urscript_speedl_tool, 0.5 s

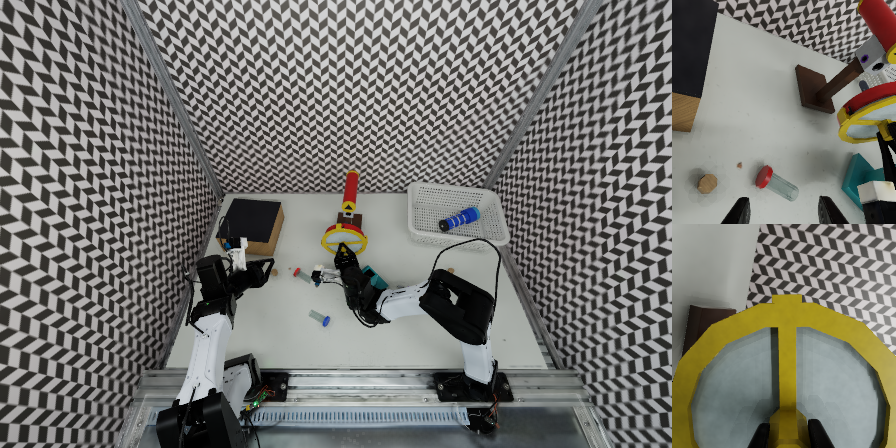R 22 742 484, -17 11 98, -25 -97 7, 22. L -210 711 415, 45 42 79, 83 -52 -20, 41. Camera 881, 0 79 62, 100 0 0

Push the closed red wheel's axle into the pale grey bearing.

speedl(in_tool([0.001, -0.001, 0.001, 0.01, 0.00, 0.00]), a=5) # right
rq_move(255) # right
speedl(in_tool([0.000, 0.000, 0.000, 0.00, 0.00, 0.00]), a=5) # left
rq_move(143) # left
